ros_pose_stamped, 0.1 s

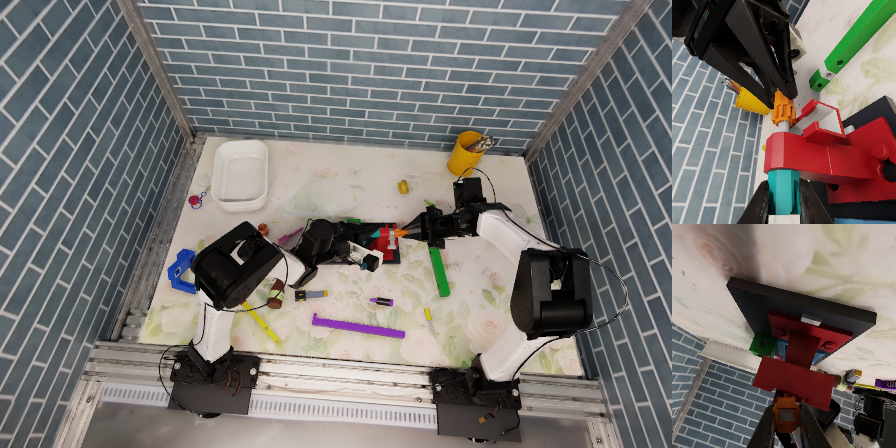R 360 -141 103, 16 72 -67, -95 -8 -30, 18. L 350 -46 96, 52 -82 -23, -47 -4 -88, 22. Camera -107 35 911, 51 2 -86, 7 -100 2
right_pose: {position: {x: 0.3604, y: -0.1412, z: 0.1030}, orientation: {x: -0.711, y: 0.574, z: 0.183, w: 0.362}}
right_gripper: {position: 0.0178}
left_pose: {position: {x: 0.3504, y: -0.0464, z: 0.0961}, orientation: {x: -0.373, y: 0.690, z: -0.619, w: 0.040}}
left_gripper: {position: 0.0215}

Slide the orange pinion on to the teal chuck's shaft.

right_pose: {position: {x: 0.3595, y: -0.1302, z: 0.1042}, orientation: {x: -0.713, y: 0.571, z: 0.184, w: 0.362}}
right_gripper: {position: 0.0156}
left_pose: {position: {x: 0.3504, y: -0.0486, z: 0.0970}, orientation: {x: -0.371, y: 0.690, z: -0.620, w: 0.040}}
left_gripper: {position: 0.0106}
